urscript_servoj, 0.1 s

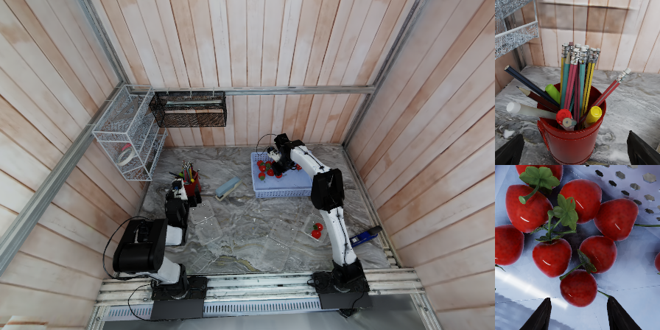R joints 19 142 128 -61 0 -15, 512 -136 57, 23 8 -97, 54 -84 6, 53. L joints 0 89 14 65 -3 -4, 377 316 130, 98 6 -17, 7 -100 4, 94. Camera -125 51 900, 63 -2 -78, -3 -100 -1
servoj([0.3235, 2.4723, 2.2309, -1.0679, -0.0057, -0.2665]) # right
rq_move(111) # right
servoj([0.0061, 1.5480, 0.2455, 1.1371, -0.0589, -0.0619]) # left
rq_move(0) # left

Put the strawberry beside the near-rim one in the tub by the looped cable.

servoj([0.3230, 2.5065, 2.1795, -0.9927, -0.0020, -0.2668]) # right
rq_move(110) # right
